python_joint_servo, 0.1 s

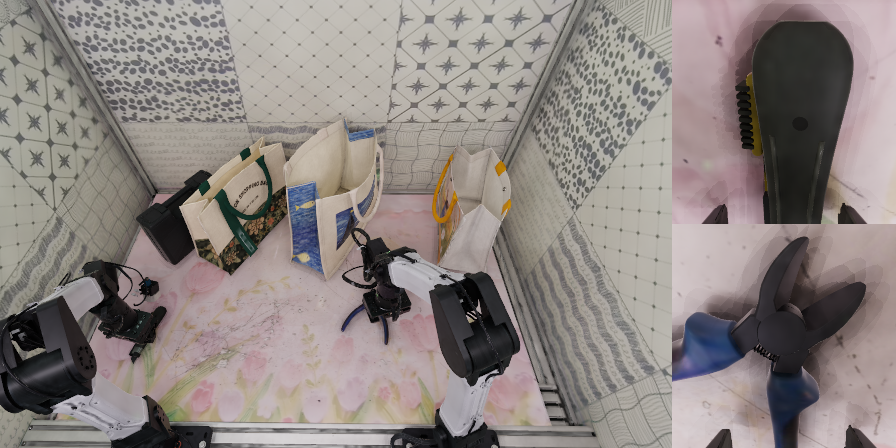R joints 23 104 65 -50 1 4, 287 -185 22, 0 0 -100, 31 -95 0, 57. L joints 28 94 52 -47 -1 41, 230 430 20, 1 1 -100, -23 -97 -1, 57. Camera -112 -74 885, 63 2 -77, 1 -100 -1
right.servo_j([0.404, 1.810, 1.133, -0.881, 0.011, 0.070])
right.gripper.move(0.057)
left.servo_j([0.495, 1.637, 0.910, -0.821, -0.014, 0.724])
left.gripper.move(0.057)

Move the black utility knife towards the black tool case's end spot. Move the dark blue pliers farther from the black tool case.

right.servo_j([0.404, 1.813, 1.111, -0.866, 0.011, 0.074])
right.gripper.move(0.056)
left.servo_j([0.495, 1.639, 0.883, -0.810, -0.013, 0.729])
left.gripper.move(0.056)
